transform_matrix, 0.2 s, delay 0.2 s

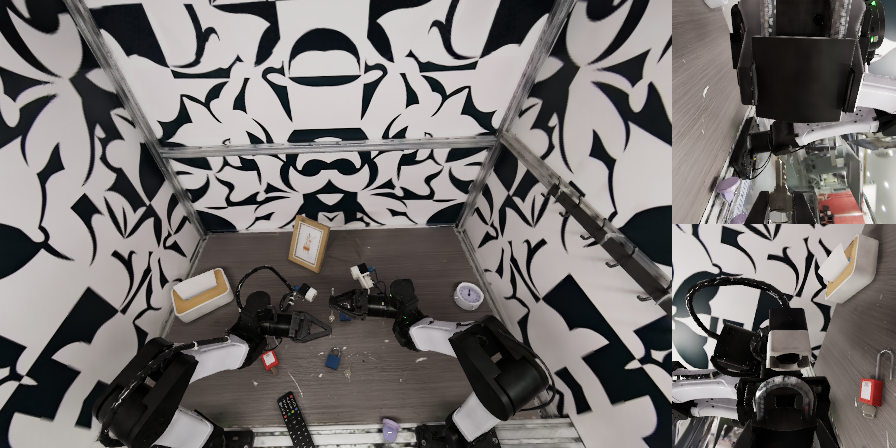R 286 -8 212, 12 99 -1, 25 -4 -97, 31. L 219 14 189, -12 -99 -6, -24 -3 97, 16. Camera -62 -17 877, 70 0 -72, -2 -100 -2
right matrix: 0.961 0.251 0.118 0.286 -0.112 -0.036 0.993 -0.008 0.254 -0.967 -0.006 0.212; gripper: 0.031
left matrix: 0.964 -0.237 -0.120 0.219 -0.132 -0.035 -0.991 0.014 0.230 0.971 -0.065 0.189; gripper: 0.016

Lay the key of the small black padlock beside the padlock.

right matrix: 0.959 0.257 0.117 0.285 -0.114 -0.027 0.993 -0.008 0.259 -0.966 0.003 0.215; gripper: 0.000
left matrix: 0.960 -0.248 -0.129 0.217 -0.139 -0.023 -0.990 0.018 0.243 0.968 -0.057 0.195; gripper: 0.009
